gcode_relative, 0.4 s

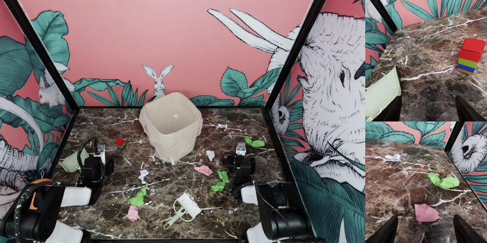R 368 -336 75, 87 -29 -41, -21 -95 22, 74. L 365 316 66, 87 22 -45, 11 -96 -26, 71. Camera -104 -57 912, 63 -1 -78, -1 -100 0

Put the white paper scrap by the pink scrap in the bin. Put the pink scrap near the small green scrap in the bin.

T1 G91 G1 X-16.3 Y37.0 Z3.9 A1.8 B6.9 C14.6 S73.5
T2 G91 G1 X-26.5 Y-47.2 Z5.4 A-4.1 B5.8 C-2.6 S70.4
